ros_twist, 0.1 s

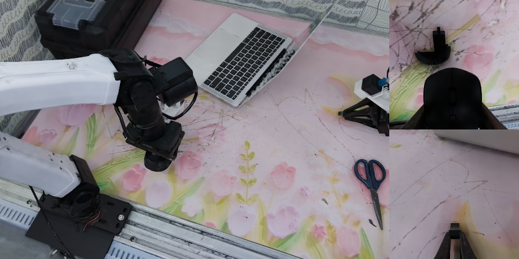R 408 -211 27, 5 80 -59, 100 -1 6, 13. L 148 177 74, 1 -8 -100, -10 -99 8, 57. Camera -135 -19 699, 49 20 -85, 33 -94 -3

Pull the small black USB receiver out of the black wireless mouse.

right_twist: {linear: {x: -0.008, y: -0.003, z: -0.005}, angular: {x: 0.00, y: 0.05, z: 0.00}}
right_gripper: {position: 0.000}
left_twist: {linear: {x: -0.003, y: 0.003, z: -0.027}, angular: {x: 0.06, y: 0.01, z: -0.01}}
left_gripper: {position: 0.044}
